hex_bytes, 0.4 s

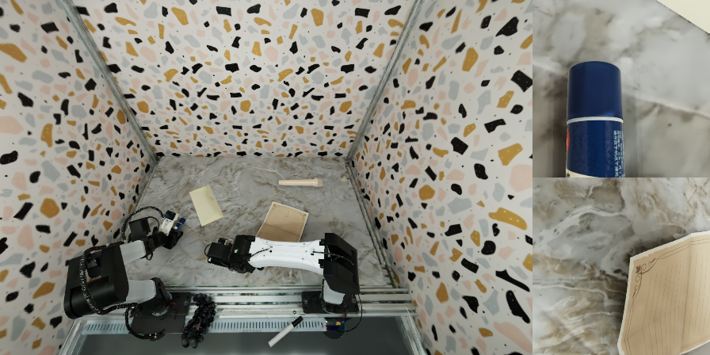R -41 755 278, 10 86 51, 33 -51 79, 44. L -391 870 399, 27 72 64, 93 -1 -37, 44. Camera 883, 1 77 64, 100 -1 0

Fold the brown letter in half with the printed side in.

80380F7FF7A57D18038B2800800800800800800878
